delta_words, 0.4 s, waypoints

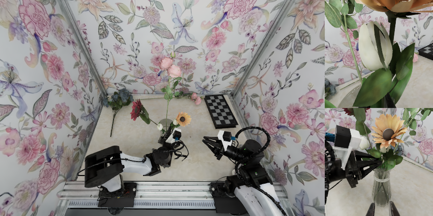R 208 603 299, -84 7 53, 53 0 85, 16. L 49 640 382, 21 -7 97, 92 34 -18, 17. Camera 882, 0 77 64, 100 0 0

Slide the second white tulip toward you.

R right 0 tipaway 0 open 1 L right 5 up 5 away 7 tipright 1 open 1
